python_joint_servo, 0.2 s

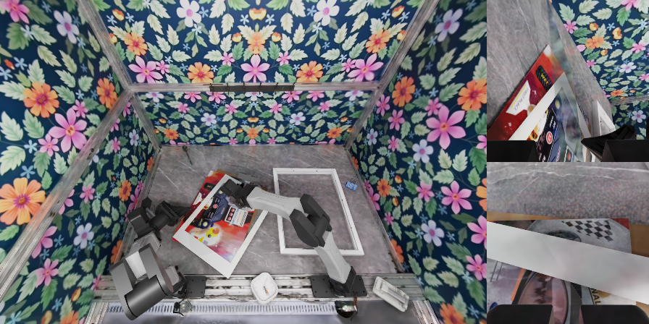R joints 53 129 100 -39 33 66, 352 63 30, 63 -7 -77, -28 -95 -14, 0. L joints 34 72 19 17 61 -36, 273 297 100, 82 -50 -28, 3 -45 89, 16. Camera -103 47 903, 63 1 -78, 0 -100 -1
right.servo_j([0.925, 2.253, 1.751, -0.673, 0.580, 1.145])
right.gripper.move(0.000)
left.servo_j([0.598, 1.257, 0.329, 0.304, 1.064, -0.632])
left.gripper.move(0.016)

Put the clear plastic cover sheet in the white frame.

right.servo_j([0.931, 2.253, 1.752, -0.671, 0.530, 1.155])
left.servo_j([0.617, 1.356, 0.257, 0.584, 1.096, -0.872])
left.gripper.move(0.014)
